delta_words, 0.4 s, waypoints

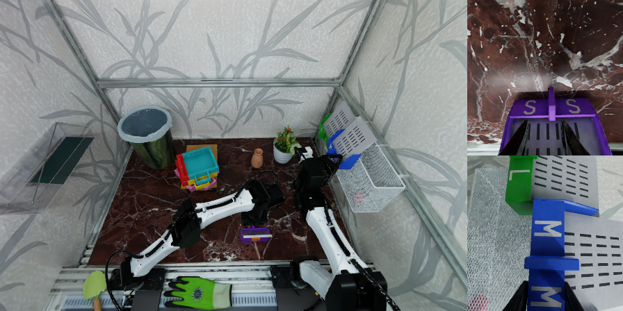R 368 552 432, 82 1 57, 0 -100 2, 32. L 78 827 311, -1 100 -1, 100 1 1, 33. Camera 893, 0 77 64, 100 0 0

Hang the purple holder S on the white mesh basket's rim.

R right 0 tipaway 1 close 14 L right 7 down 7 away 4 tipaway 1 ccw 1 tipright 1 open 1
